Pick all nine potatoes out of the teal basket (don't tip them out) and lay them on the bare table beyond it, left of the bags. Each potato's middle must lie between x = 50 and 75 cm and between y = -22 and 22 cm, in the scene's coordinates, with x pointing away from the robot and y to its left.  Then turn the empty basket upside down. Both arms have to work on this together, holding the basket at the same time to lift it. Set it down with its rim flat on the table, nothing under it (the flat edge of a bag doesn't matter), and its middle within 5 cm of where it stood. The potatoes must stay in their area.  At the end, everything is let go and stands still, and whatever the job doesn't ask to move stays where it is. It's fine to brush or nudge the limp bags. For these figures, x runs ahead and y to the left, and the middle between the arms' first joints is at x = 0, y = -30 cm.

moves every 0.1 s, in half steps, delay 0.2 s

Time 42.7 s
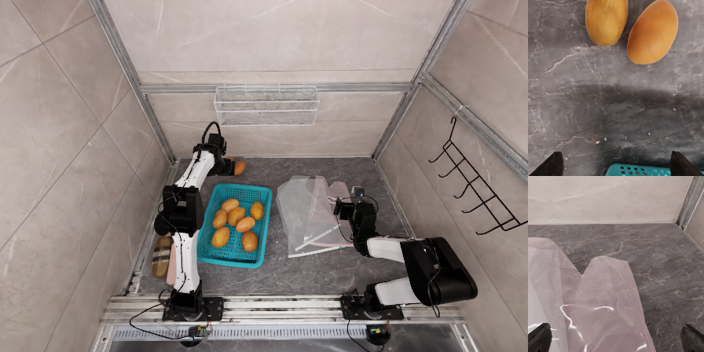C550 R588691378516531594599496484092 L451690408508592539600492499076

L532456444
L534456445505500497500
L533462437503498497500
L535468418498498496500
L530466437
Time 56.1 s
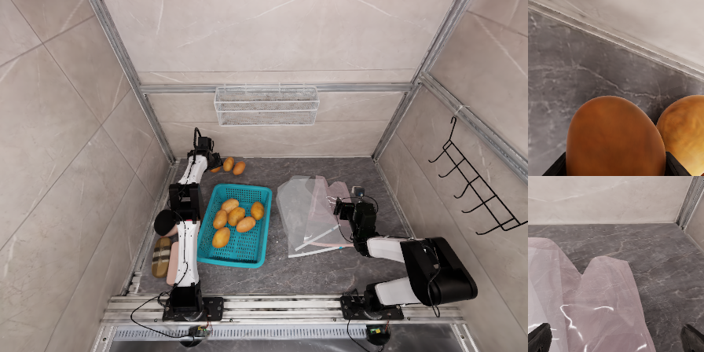C550 R588691378516531594599496484092 L432709439500581558592478531062

L496522520510498498500
L495514522510498498500
L495514522510498498500
L496518517507498498500
L497518516507498498500
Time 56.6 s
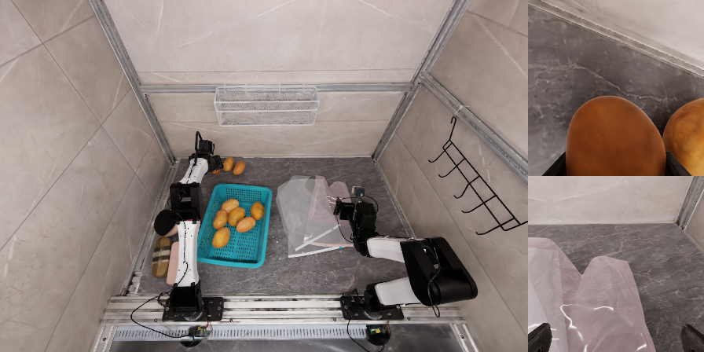C550 R588691378516531594599496484092 L432713439500581559592478531062

L496514515507498498500
L496508515507498498500
L496504515507498498500
L496502515507498498500
L496502515507498498500
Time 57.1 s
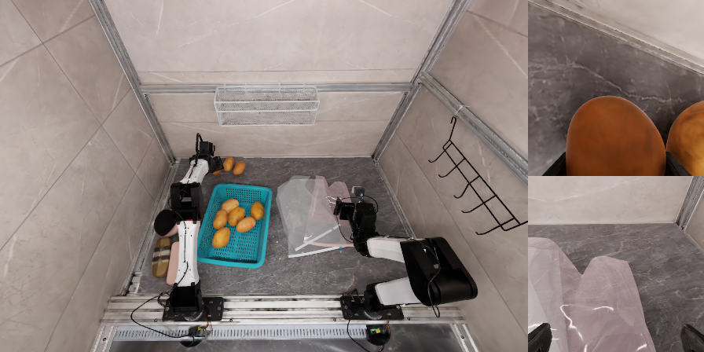C550 R588691378516531594599496484092 L432715440500581559592478531062

L497502513507498498500
L498502509
L499502504
hold
hold
